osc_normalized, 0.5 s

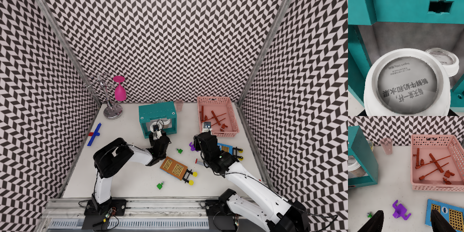R 297 -198 207, 86 1 -50, 1 -100 0, 63. L 404 66 96, 96 22 -20, 23 -97 2, 53. Camera -119 -55 878, 64 1 -77, 0 -100 -1

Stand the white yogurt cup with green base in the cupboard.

[0.000, 0.000, 0.000, 0.000, 0.000, 0.000, -0.34, 0.051, 0.025, -0.062, 0.033, -0.026, 0.000, -0.08]
